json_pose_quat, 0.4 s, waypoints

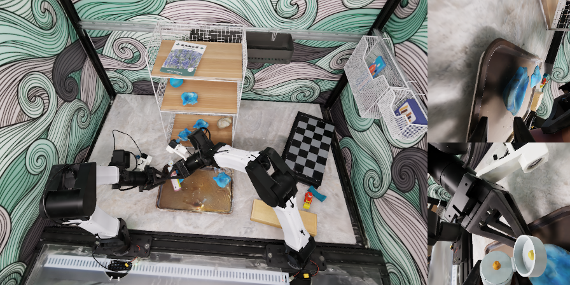R 249 161 86, -31 82 -49, 66 -18 -73, 28. L 252 201 35, 29 -79 -54, 20 -51 84, 26. Camera -132 -21 894, 56 3 -83, 6 -100 1
{"right": {"position": [0.249, 0.161, 0.086], "rotation": [0.504, -0.765, -0.397, -0.057], "gripper": 0.028}, "left": {"position": [0.252, 0.201, 0.035], "rotation": [0.471, 0.864, 0.159, 0.079], "gripper": 0.026}}

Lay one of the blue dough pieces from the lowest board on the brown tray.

{"right": {"position": [0.254, 0.167, 0.084], "rotation": [0.499, -0.850, -0.130, 0.106], "gripper": 0.000}, "left": {"position": [0.247, 0.216, 0.048], "rotation": [0.444, 0.879, 0.160, 0.067], "gripper": 0.032}}
